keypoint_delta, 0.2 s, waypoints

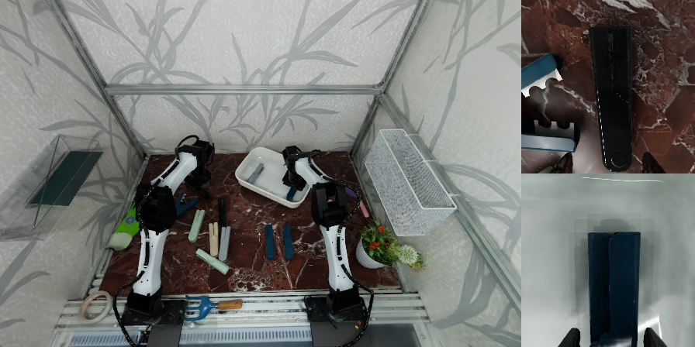R 173 860 615, 12 97 20, 87 -1 -49, 42. L -272 812 583, -21 97 14, 62 2 78, 47. Camera 891, 1 78 63, 100 -1 0

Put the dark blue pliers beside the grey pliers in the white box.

R500505498504500496497499501 L498526508495500498504500503
